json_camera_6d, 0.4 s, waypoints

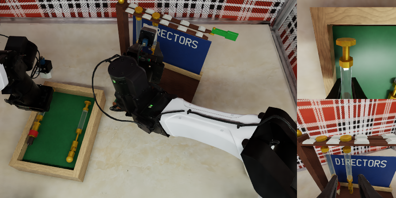R 3 -140 647, 24 -80 55, 96 28 -2, 32. L -311 25 734, -1 41 91, 99 16 -6, 14. Camera 755, 3 -47 -88
{"right": {"position": [0.003, -0.140, 0.647], "rotation": [0.134, -0.533, -0.836, 0.961, 0.276, -0.022], "gripper": 0.032}, "left": {"position": [-0.311, 0.025, 0.734], "rotation": [0.172, -0.899, 0.402, 0.985, 0.160, -0.063], "gripper": 0.014}}

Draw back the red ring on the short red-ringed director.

{"right": {"position": [-0.006, -0.109, 0.662], "rotation": [0.195, -0.725, -0.660, 0.971, 0.239, 0.024], "gripper": 0.032}, "left": {"position": [-0.274, 0.012, 0.699], "rotation": [0.182, -0.869, 0.460, 0.972, 0.088, -0.220], "gripper": 0.000}}
